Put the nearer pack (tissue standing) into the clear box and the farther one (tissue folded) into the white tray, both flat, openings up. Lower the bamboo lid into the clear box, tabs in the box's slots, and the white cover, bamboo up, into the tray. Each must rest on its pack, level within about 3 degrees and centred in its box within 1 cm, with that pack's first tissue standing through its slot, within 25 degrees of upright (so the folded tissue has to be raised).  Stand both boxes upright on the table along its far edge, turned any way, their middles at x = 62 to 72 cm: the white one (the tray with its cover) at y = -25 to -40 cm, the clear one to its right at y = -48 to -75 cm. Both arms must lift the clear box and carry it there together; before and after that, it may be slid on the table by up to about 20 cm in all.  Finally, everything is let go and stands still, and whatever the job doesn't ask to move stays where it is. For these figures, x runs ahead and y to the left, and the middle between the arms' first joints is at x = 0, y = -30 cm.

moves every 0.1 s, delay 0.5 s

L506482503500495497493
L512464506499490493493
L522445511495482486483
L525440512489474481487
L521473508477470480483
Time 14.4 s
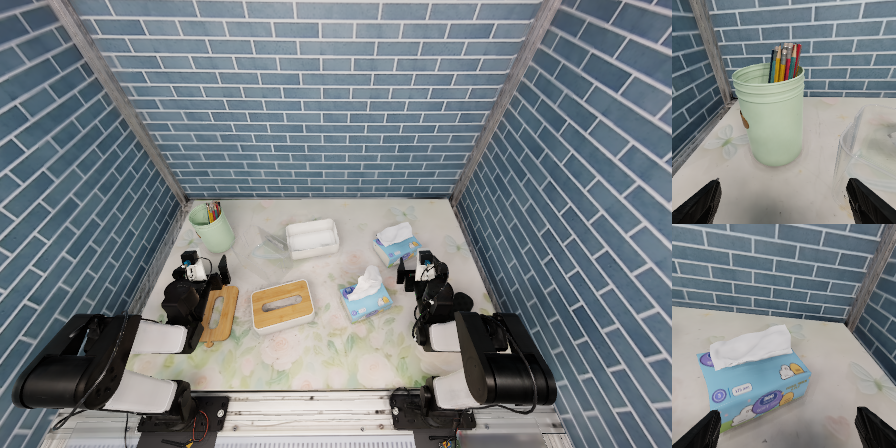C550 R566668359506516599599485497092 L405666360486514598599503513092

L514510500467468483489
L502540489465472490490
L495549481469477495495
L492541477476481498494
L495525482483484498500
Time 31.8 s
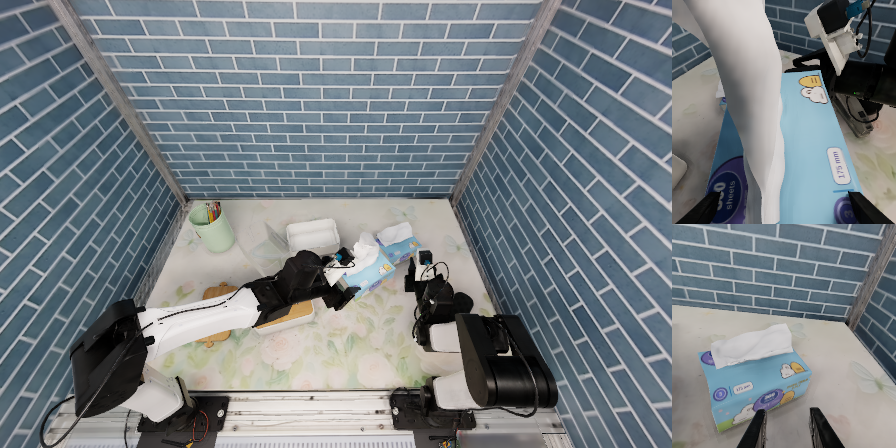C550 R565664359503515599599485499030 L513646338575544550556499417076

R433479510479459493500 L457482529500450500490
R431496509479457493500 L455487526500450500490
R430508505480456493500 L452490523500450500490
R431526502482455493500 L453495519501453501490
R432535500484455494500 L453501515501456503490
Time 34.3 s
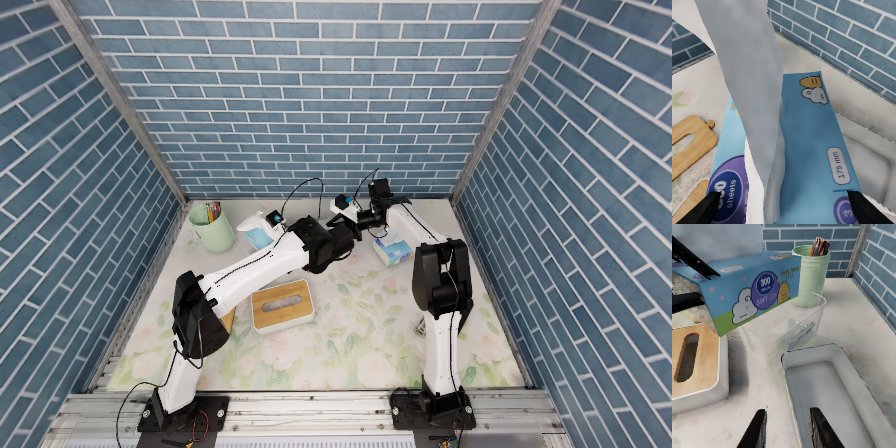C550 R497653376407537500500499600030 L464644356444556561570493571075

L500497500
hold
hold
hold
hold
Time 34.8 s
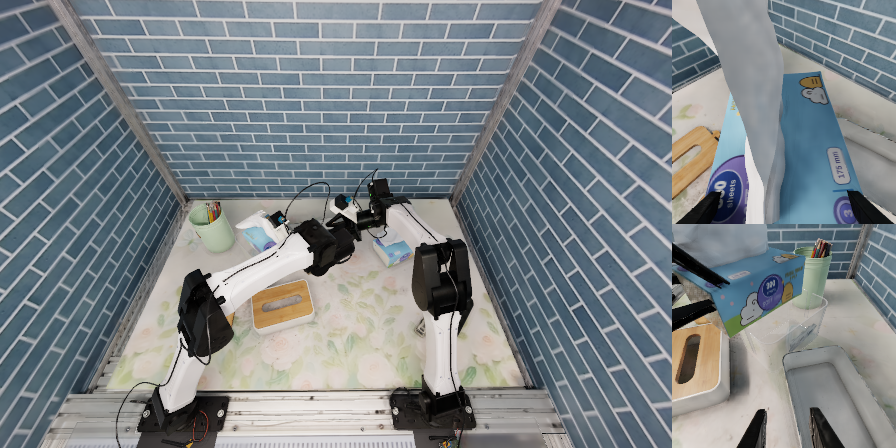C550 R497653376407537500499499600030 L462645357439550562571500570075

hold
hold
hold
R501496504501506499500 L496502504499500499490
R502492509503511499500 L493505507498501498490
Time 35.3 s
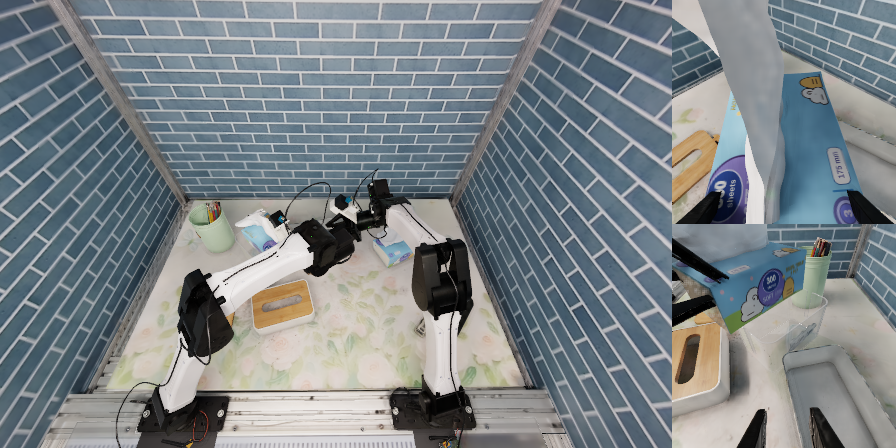C550 R497654376407537500500500600030 L462645358439549562571500570075

R504492515503522497500 L491507510498501497490
R504486524505530496500 L489503513499501495490
R505489529503536495500 L490498513501501492490
R506493536501540495500 L492496513501502491490
R509503538498543495500 L493497512500502491490
R512509537496546494500 L494499513500503490490
R514510536495547493500 L494501513499502490490
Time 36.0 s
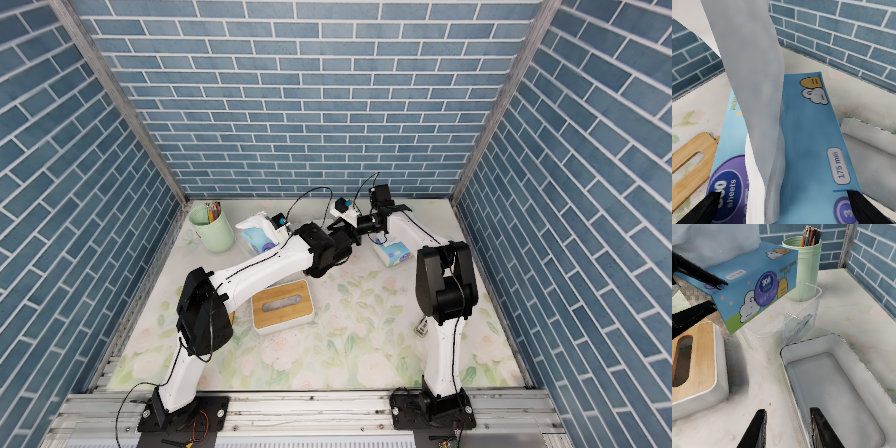C550 R498657375409541511514504599030 L459650359437549560572506570075

R515509535496547493500 L495501513499502489490
R518507536497547493500 L497501514498502488490
R520509535497548492500 L497503513497502487490
R521506535498547492500 L499503511496502486490
R520504536498545493500 L500503510496502486490
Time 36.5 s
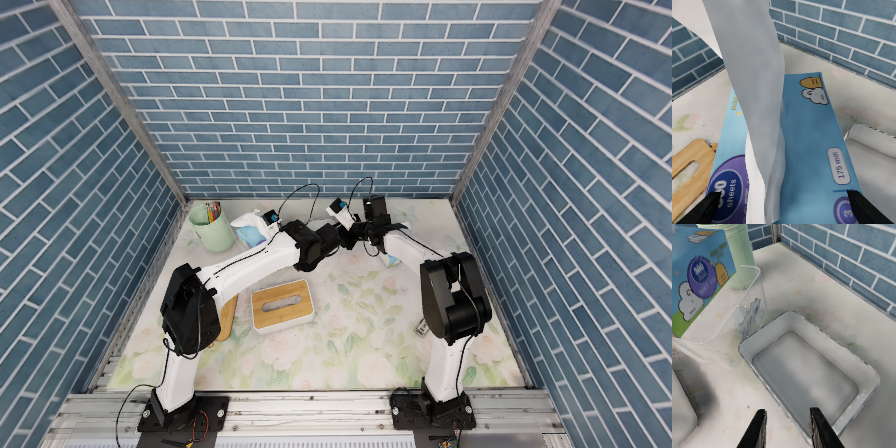C550 R498664382428553544556508582030 L454653363439553559572506569075

R521509529498538493500 L502504508496502486490
R523516520496532493500 L503505508496502486490
R521515512497523494500 L503506508496502486490
R516509509499515495500 L503507508496502485490
R511501509501509497500 L503508508496501486490
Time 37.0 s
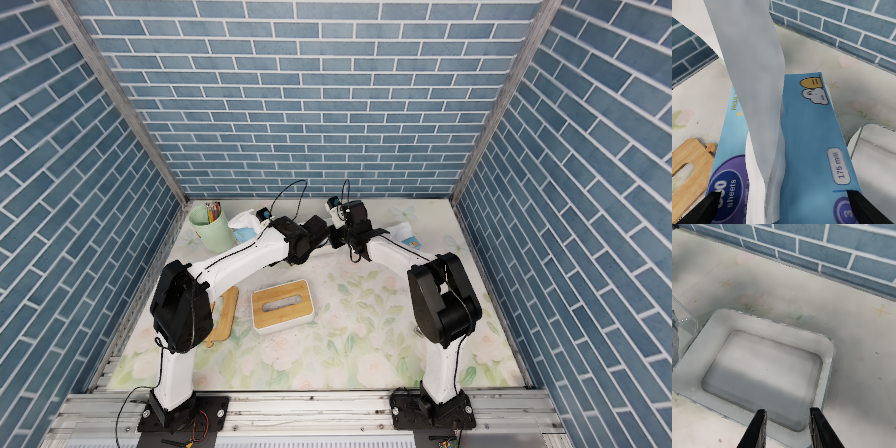C550 R499668390461563567589505546030 L450657367443561555573507568075

R507496510503506498500 L503509509497501486490
R504496510503505498500 L504510510497501486490
R504495510503504498500 L504514510497502486490
R503496508503503499500 L504516511497502486490
R502499505 L505519511497502486490
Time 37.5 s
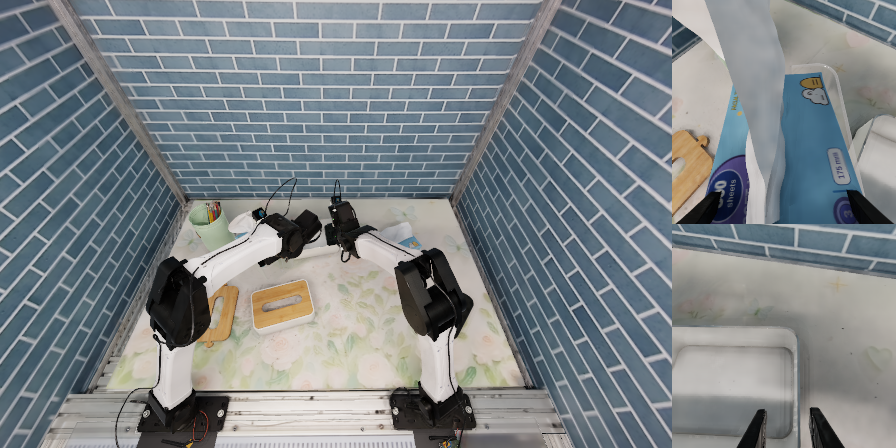C550 R504673392482569570597502524030 L448663368448571548573507568075

R501501503 L506517511498502488490
R500500502 L507518510499502490490
R499499502 L508515509500502491490
R499497502 L508514508500501493490
R499497502 L508510508501501493490
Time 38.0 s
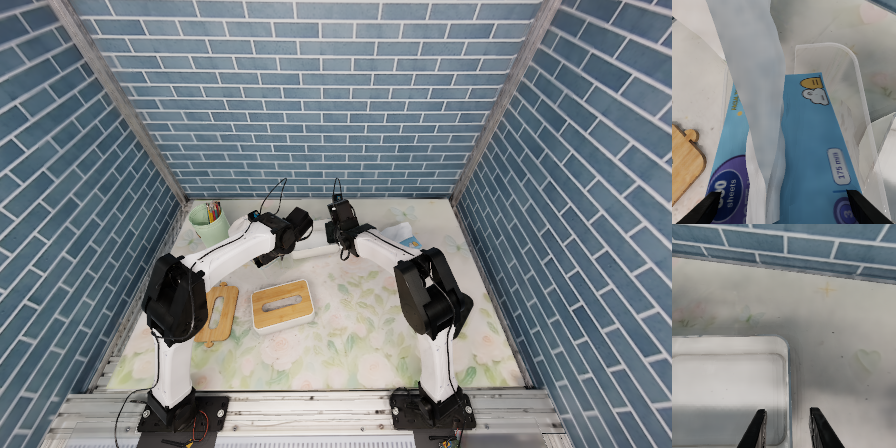C550 R505672394485567572598500520030 L445670370455578543573505568075

R499497501 L507507508501501494490
R499498501 L507507507501501494490
L507506507501501494490
L507506507501501494490
L507505506500500494490
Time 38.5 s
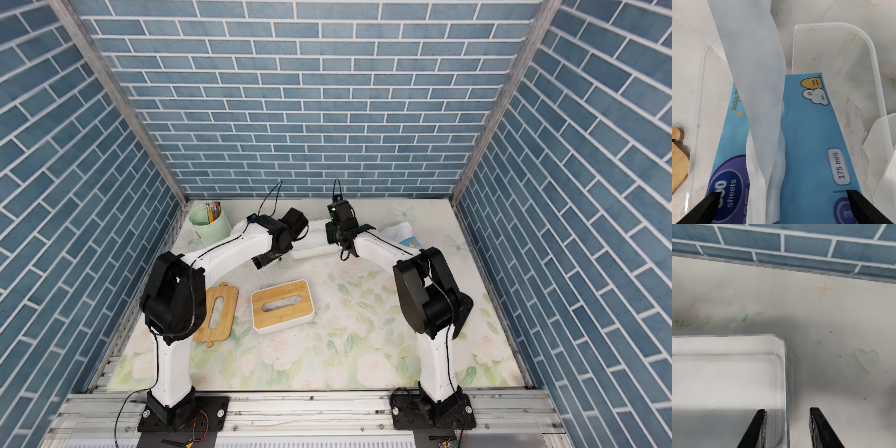C550 R505672395486567573598500520030 L445674370458581541574503568075

L507505505500500495490
L507504504500501496490
L507503503500501497490
L506503503
L505503501
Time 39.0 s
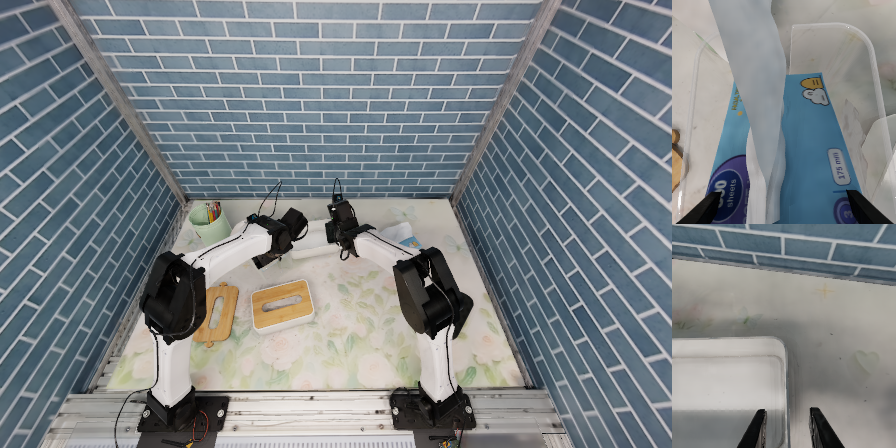C550 R505672395486567573598500520030 L445675371459581542574502568075

L504503501
L503502500
L503502499
L502502499
L501502498
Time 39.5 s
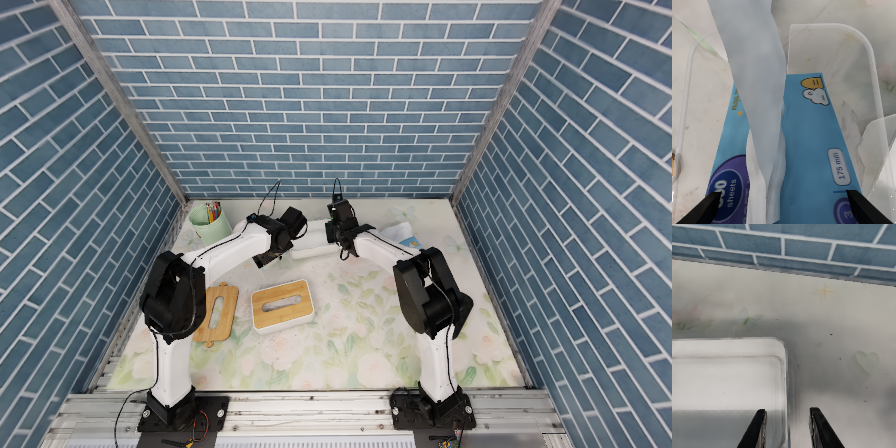C550 R505672395486567573598500520030 L446675372461582543574499568075

L501502499
L501502499
L501502499
L500502499
L500502499
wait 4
L500499498
L500496498
L500496498500500500514
L500496498500499500513
L500496498500499500512
L498501496499499501505
L498501496499499501505
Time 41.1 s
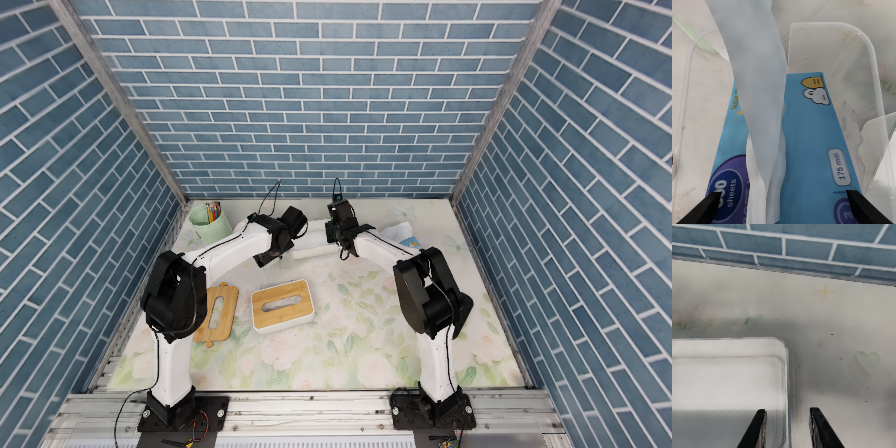C550 R505672395485567573598500520030 L446675373462582543574499567075

L498501496499499501505
L500489496500499501505
L502478496501499500505
L505469492503499501500
L507462490505499503500
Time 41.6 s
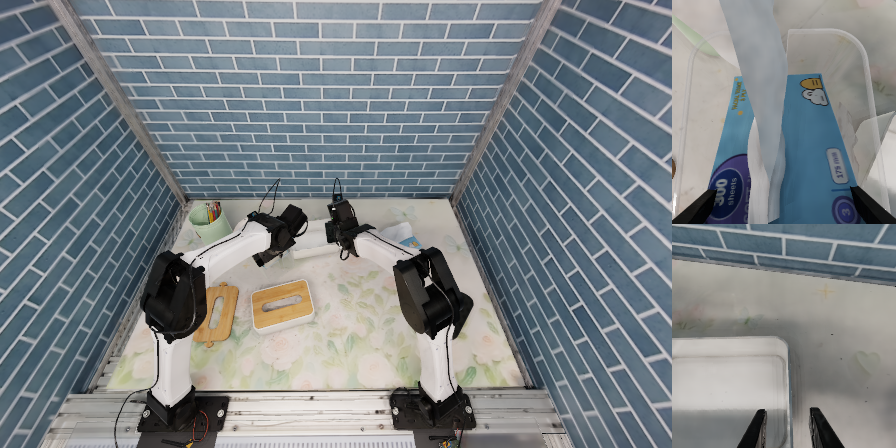C550 R505672395485567573598500520030 L447674373463582543574498567082

L509451485509499506500
L509440482512498508500
L508426480513498508500
L505413481514497507500
L496401477512501506500
L486399471509506507500
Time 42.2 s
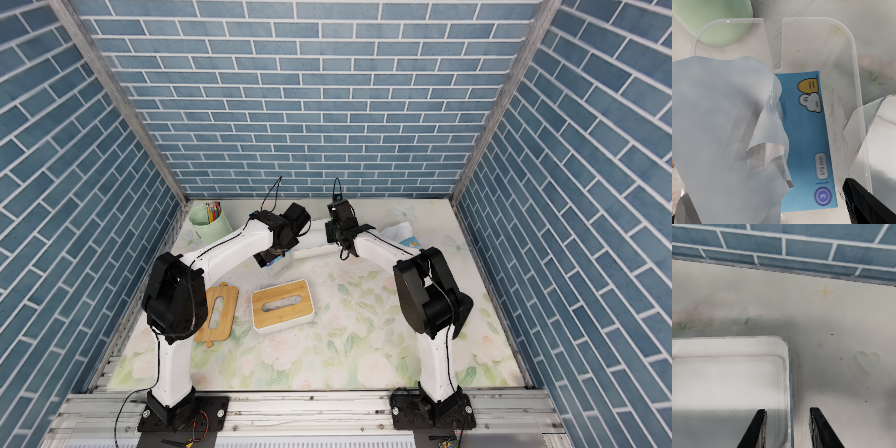C550 R505672395485567573598500520030 L452670370466584542575497566087

L466431469506518510500
L451457472506529510500
L447481481506538511500
L458488501510542506500
L471496514510545506500
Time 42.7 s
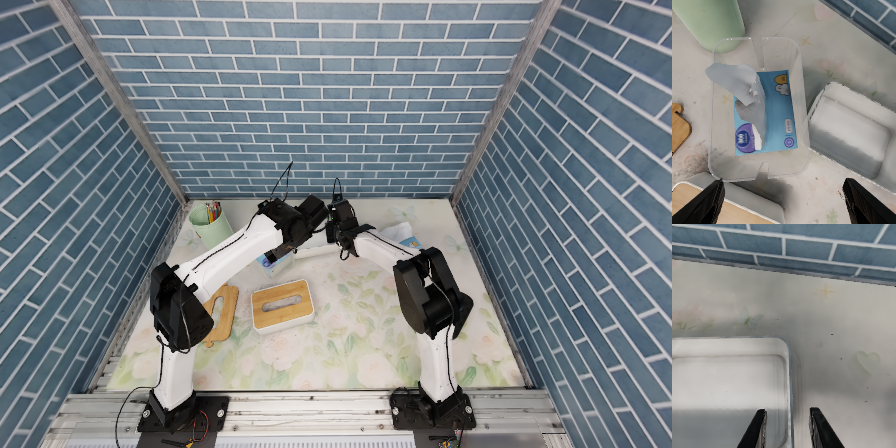C550 R505672395485567573598500520030 L462651365468581549577492564087

L478504515508548508500
L480506514506550509500
L479507511505551509500
L479507509504551508495
L478510506503552507495
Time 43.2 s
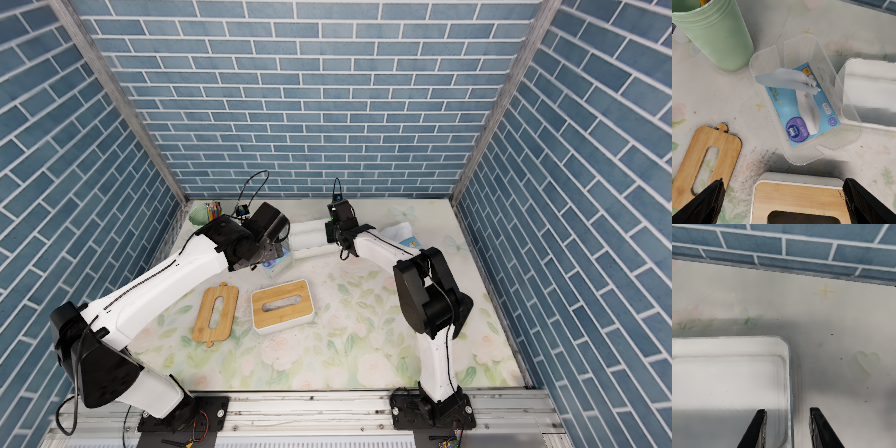C550 R505672395485567573598500520030 L444649352483583553596503527087

L478513503502552507494
L477516500501552506500
L477518500501553506500
L475520498500553506500
L472518496501553507495
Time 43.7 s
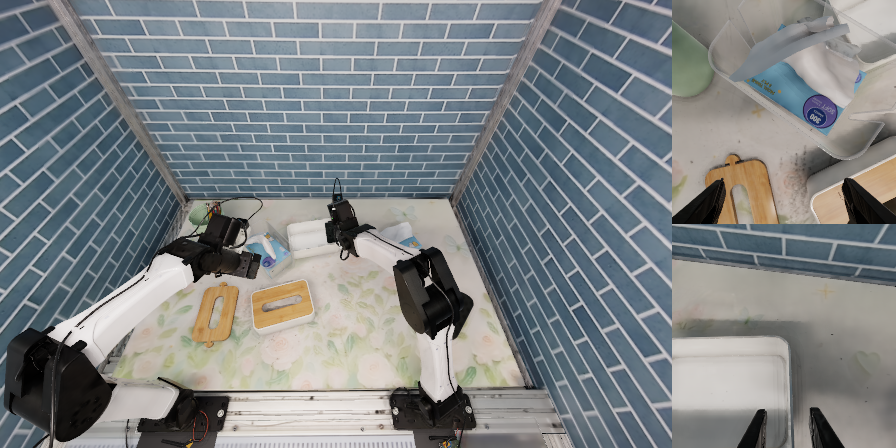C550 R505672395485567573598500520030 L432664352508589546596506471083

L470512499503553506495
L468511499504552506495
L466514497503550506500
L472516489500543505500
L477515484498536504500
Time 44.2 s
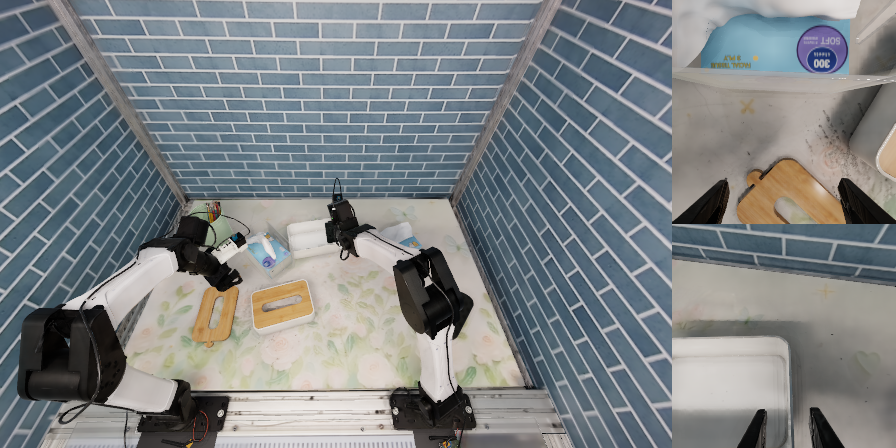C550 R505672395485567573598500520030 L421677350529592525565501424078

L486505486500525503500
L491496491501516503500
L493490496503509504500
L493489498502505504500
L493489498502503504500
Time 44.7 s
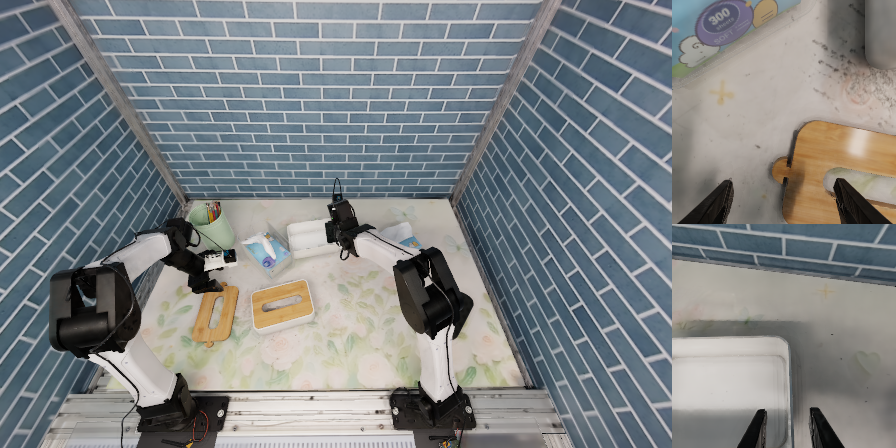C550 R505672395485567573598500520030 L410688350536593505518499402074

L493489499502502504500
L493490499502501504500
L494491500502500503500
L495492500502499502500
L497494501
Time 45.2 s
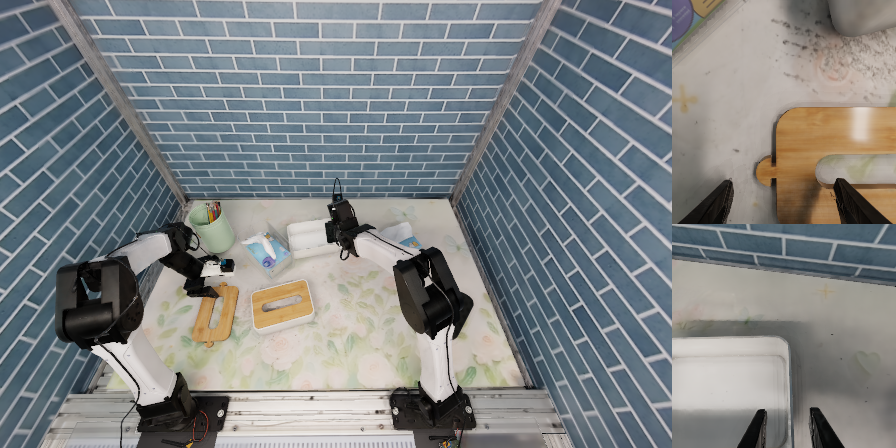C550 R505672395485567573598500520030 L409689347537593501505499400074

L499497501
hold
hold
hold
R500510505 L504508500
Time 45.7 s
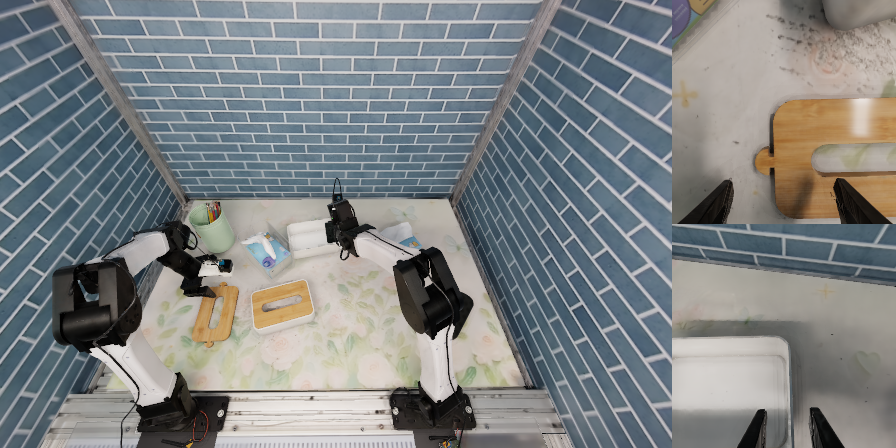C550 R505672395485567573598500520030 L408687347534594501504500400074

R500520510500501499500 L508516500
R499527512 L508520500
R498531511 L508522499
R499528509 L507521501
R499521509 L506522501
R500519508 L505523500
R501520506 L506524499
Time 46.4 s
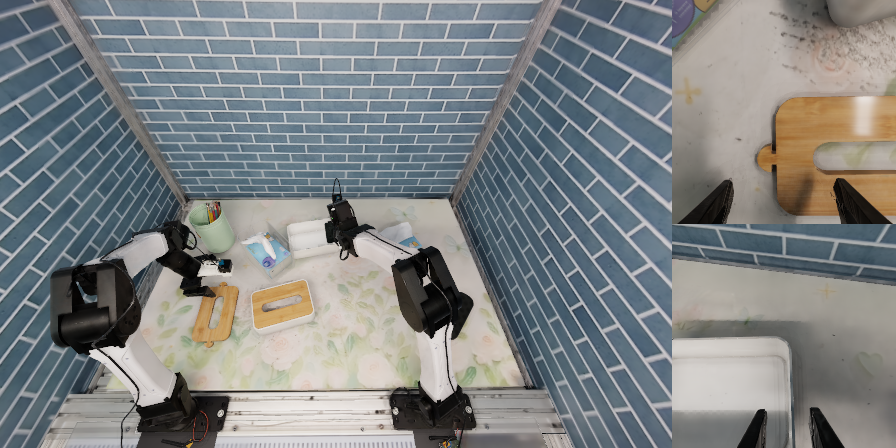C550 R504675396485567573598500520030 L408688347534594502505501400074

R502511503 L506519497496500499500
R504503500 L505512497496500499500
R504502499500501500470 L505509497497500499500
R504502499500501500470 L505509497497500499500
R504502499499500500488 L505509497497500499500
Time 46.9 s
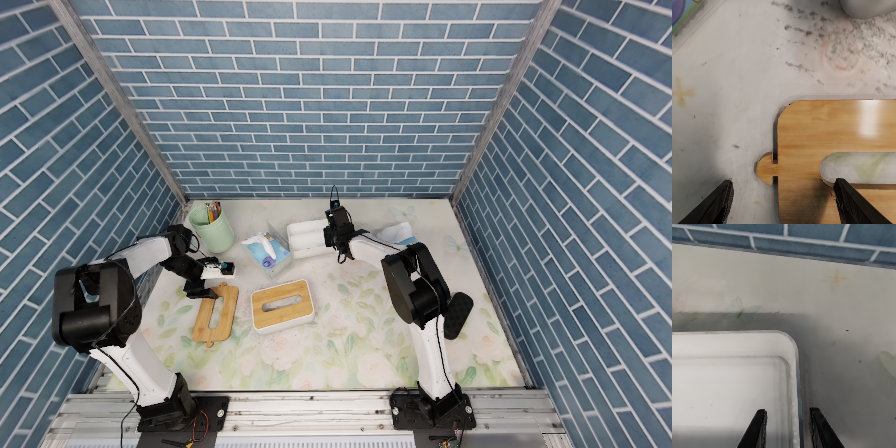C550 R503683399485567573598500520030 L408692348533594505505503400074

R502503498 L505509497497500499500
R502503498 L505509497497501499500
R502502498 L505509497497501499500
R502502498 L505509497497501499460
R503503498 L504508497497500499460
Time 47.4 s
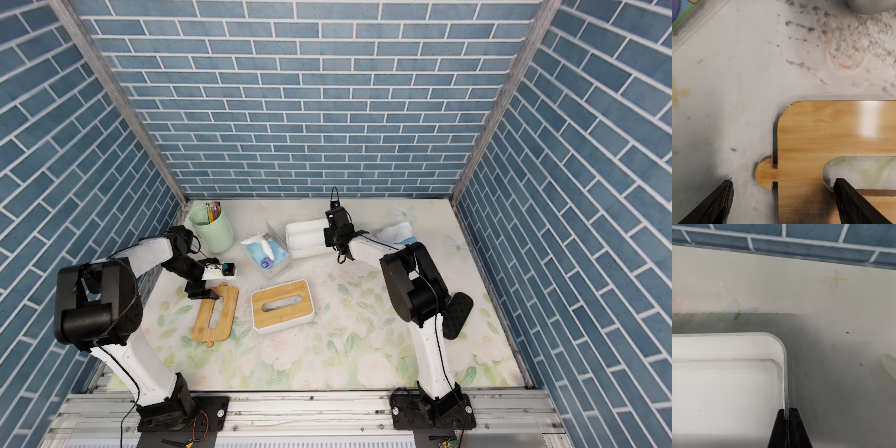C550 R503684399486567573598500519002 L408693348533594505506503400074

R503503498 L502505498498500499460
R503502498 L501504498499500500460
R502502498 L501504499499500500460
R502502498 L501504499499500500460
R502502498 L501504499
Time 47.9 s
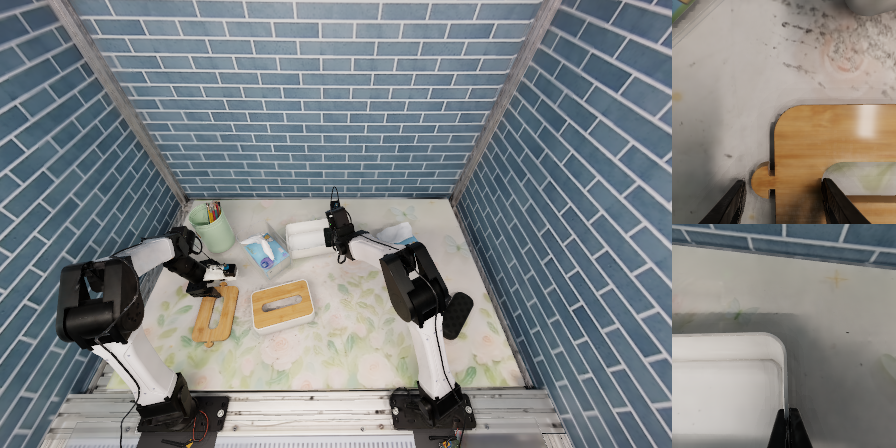C550 R503684399486567573598500519002 L409694348534594503505501400052

R502502498 L501504499
R501502498 L501503499
R501502498 L501503498
R501502498 L501503499
R501502498 L501504499
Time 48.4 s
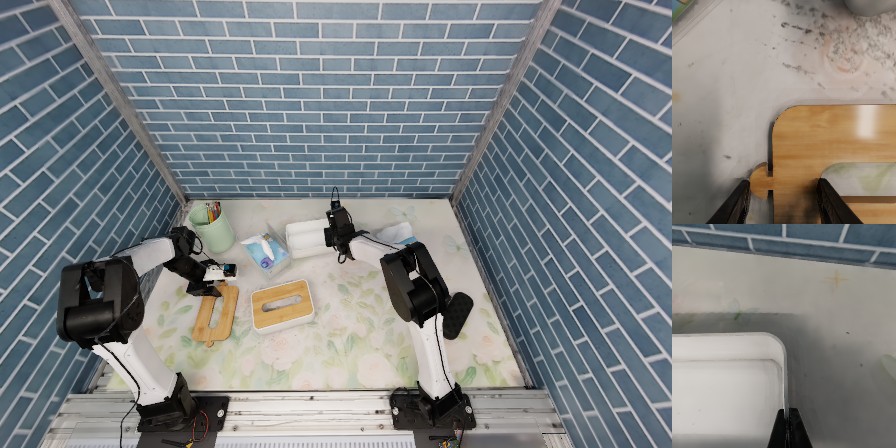C550 R503684399485567573598500520002 L409694347534594503505501400049

R501502498 L501504499
R501502498 L501503499
R500502498 L501503498
R500502499 L501503499
R500502499 L501503499
R500502499 L501504499
R500502499 L501504499
R500502499 L501503499
R501502499 L501504498
L501503499
L501504499
L501504499
L501504499
R500498500501495500498 L501503498
R500495500502489500498 L501503498
R501496499502479500498 L501489501500500500490
R500496499502470500498 L500474505502500500490
R497497499502463500498 L500457508503496499490
R494498498502459500498 L499442511504491498490
R490495498503456500498 L499421512506483496490
R487492498504454500498 L501403513507477494490
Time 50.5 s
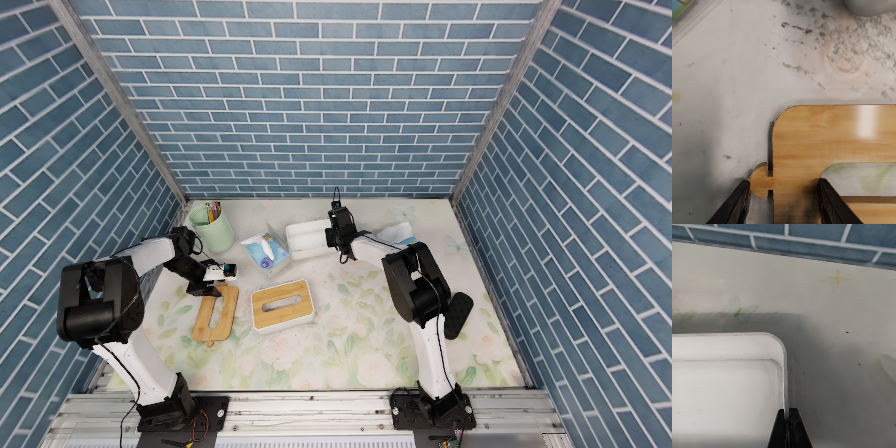C550 R505683399481567572597500526002 L409694348534594503505501400049

R483489500506452501498 L502392513507473491490
R482486502508452502498 L504390510505470489490
R484483501509452503498 L504406506501470488490
R485480501510453503498 L503420503499470487490
R487484497508458504498 L503441504498473488490
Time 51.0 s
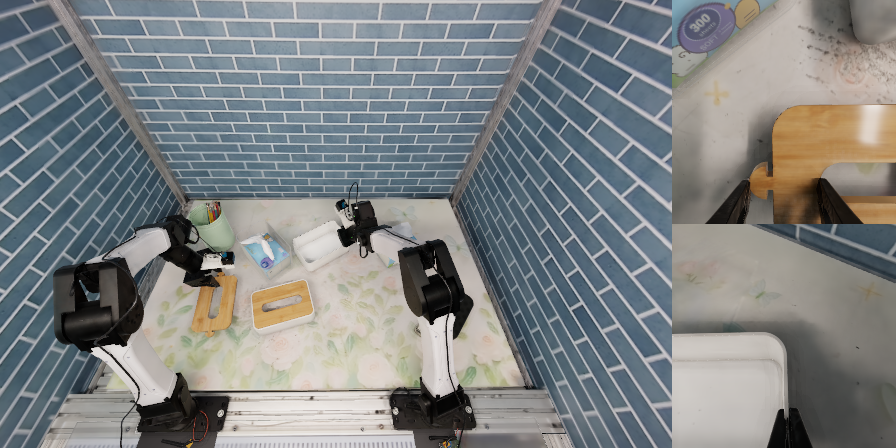C550 R509683399455569556578500563002 L409678354533594509516504401049

R489490491506464504498 L502457507497476489490
R490500485502472504498 L501481514496479490490
R491505484499479504498 L501497521497481491490
R492511484497488505498 L501508522497484492490
R493514486496496505498 L502509524499486494490
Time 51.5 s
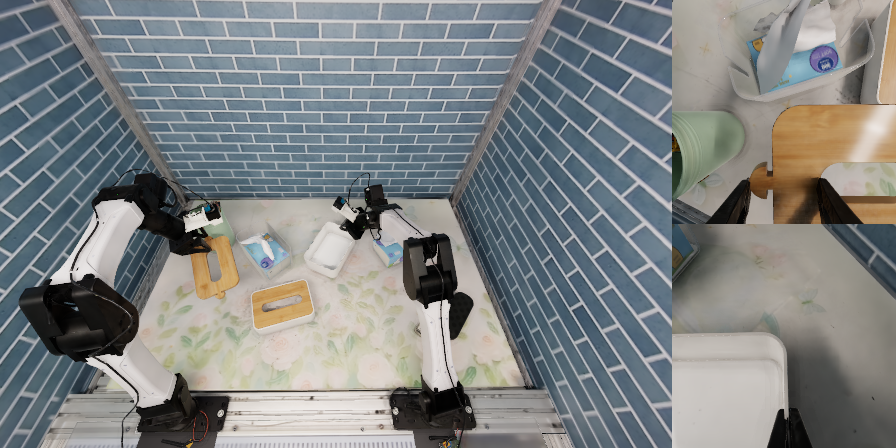C550 R508679402434569530537494593002 L410645362536589527548507413049

R493509492498499506498 L502501518502491496490
R494502500501500504498 L502493512504495497490
R496501502501501501528 L500487507506497498490
R496501502501501501528 L500486505506499499490
R496500503501500501520 L500486504506499499490
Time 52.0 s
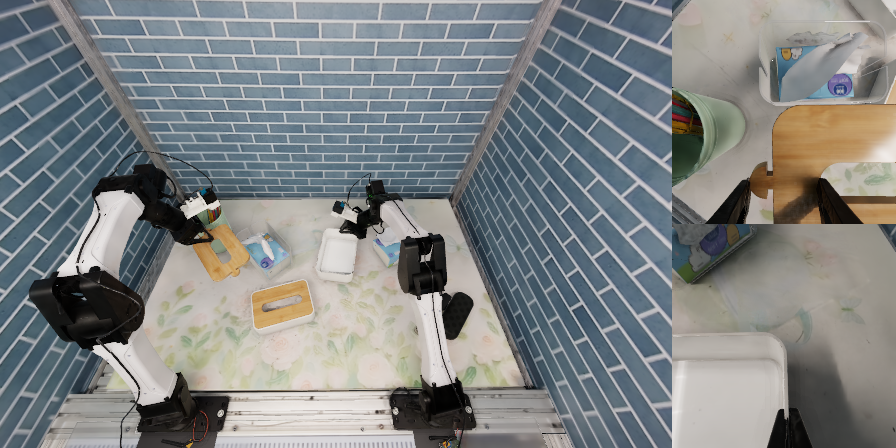C550 R508683396428569511516500599002 L410648368537589526567493426049

R495495506503500502500 L500486503506500499490
R496495506504500502500 L500486503506500499490
R496495506504500502500 L500487501505500499490
R498477506505499502500 L500488500504500500490
R500460506505499502500 L500489499503500500490
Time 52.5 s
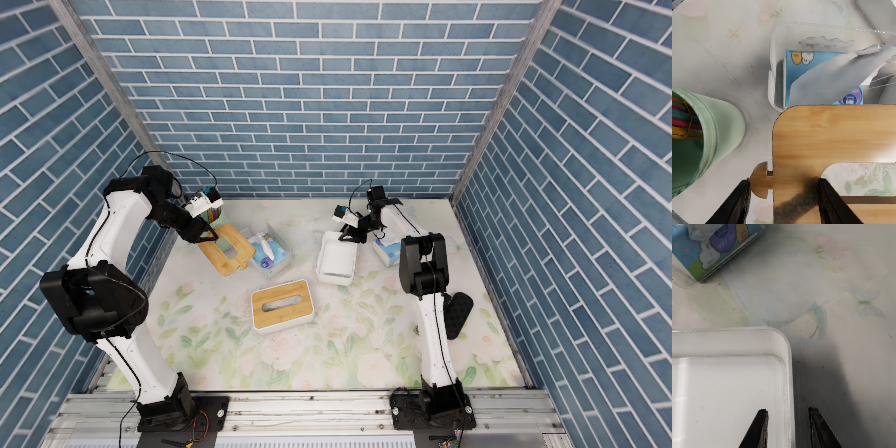C550 R508685394428568511517502599028 L410650370537589526571492430049

R502446505505501502500 L500491499
R505438503504503502500 L500495499
R506445501502513503506 L499498500
R508450504502522505506
R511457508502532506508
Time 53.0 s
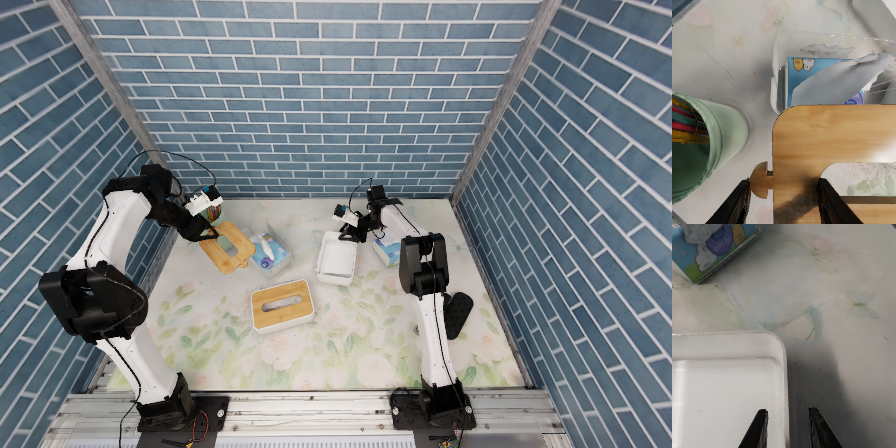C550 R508683396427568512517501598028 L411648371538588529570493429049

R511460518504539507505
R514469521504544508508
R515474520504546509505
R516480514503547509510
R518481513503547508508
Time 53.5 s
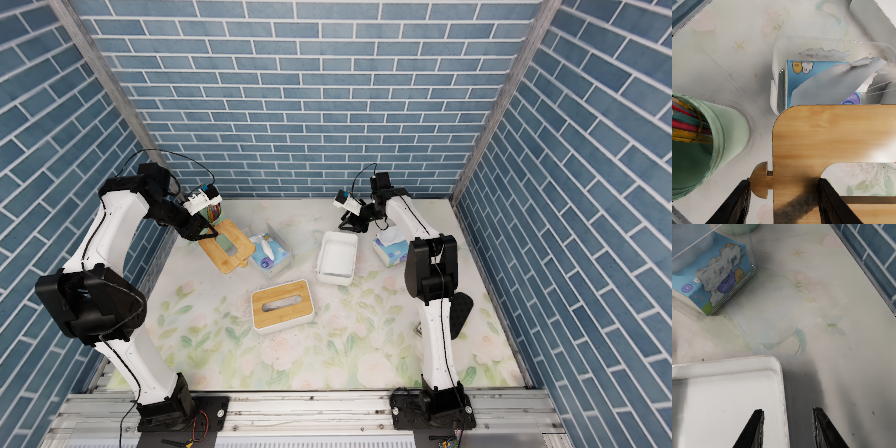C550 R509666394429566524532501595036 L411647371538588530570494429049

R521483511502548508511
R524485509502549508507
R526490505501550507509
R527493502501550506506
R528493499501550505509
